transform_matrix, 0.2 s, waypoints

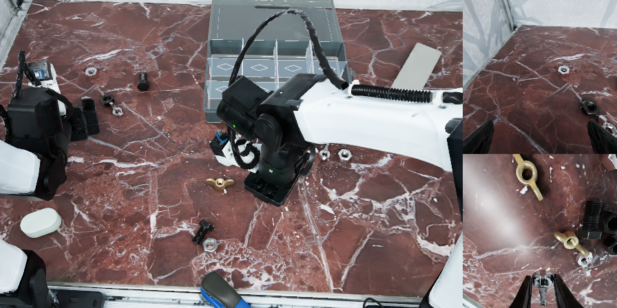R 207 -58 54, 3 3 -100, 88 -48 1, 21. L 364 346 67, 86 27 -42, 27 -96 -6, 95. Camera -124 -5 708, 53 3 -85, 5 -100 0
right matrix: 0.475 0.880 0.029 0.207 0.879 -0.475 0.026 -0.058 0.037 0.013 -0.999 0.054; gripper: 0.021
left matrix: 0.424 0.268 0.865 0.364 0.061 -0.961 0.268 0.346 0.903 -0.061 -0.424 0.067; gripper: 0.095

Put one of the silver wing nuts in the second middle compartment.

right matrix: 0.755 0.640 0.145 0.337 0.618 -0.768 0.170 -0.045 0.220 -0.039 -0.975 0.098; gripper: 0.010
left matrix: 0.424 0.268 0.865 0.365 0.061 -0.961 0.268 0.346 0.904 -0.061 -0.424 0.067
